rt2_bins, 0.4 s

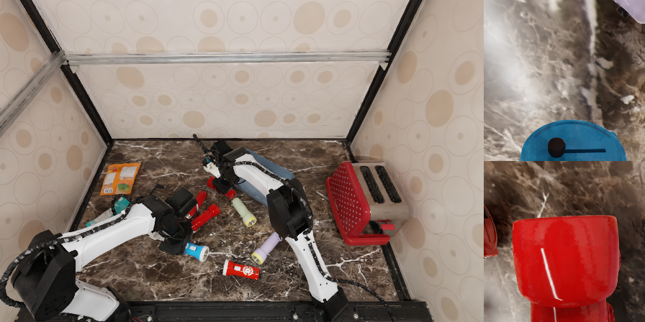R 434 13 53, 18 26 -95, 77 -63 -3, 36. L 191 128 76, -2 -13 -99, 95 -32 2, 36. Camera -125 -51 885, 64 -1 -77, -2 -100 0

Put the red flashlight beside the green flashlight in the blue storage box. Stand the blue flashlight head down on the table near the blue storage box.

0 135 103 138 125 133 121 194 137 120 141 129 127 127 199
